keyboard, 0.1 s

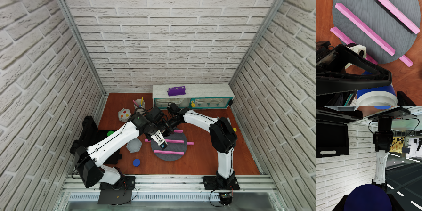R -8 703 350, -83 18 -53, 55 6 -84, 44. L -7 685 352, 28 91 31, -79 40 -46, 67. Camera 879, 0 78 63, 100 0 0

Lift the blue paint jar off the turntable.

R> x5
